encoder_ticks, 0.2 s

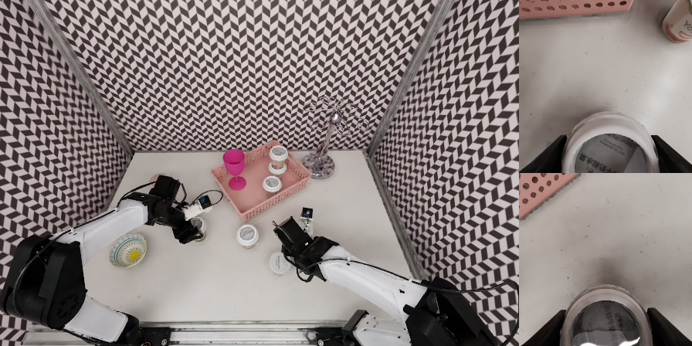R joints 40 76 38 -28 27 44, 265 -183 69, 58 -11 -81, -19 -98 0, 72. L joints -14 93 60 -40 20 45, 316 168 72, 19 -40 -90, -88 -48 3, 72. Camera -44 -55 793, 64 1 -77, 0 -100 -1
2503,2909,2486,1735,2356,2553,72,1890,3108,2726,1598,2276,2557,72

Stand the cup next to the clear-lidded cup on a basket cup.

2503,2909,2486,1735,2356,2553,69,1846,3120,2903,1479,2246,2482,69
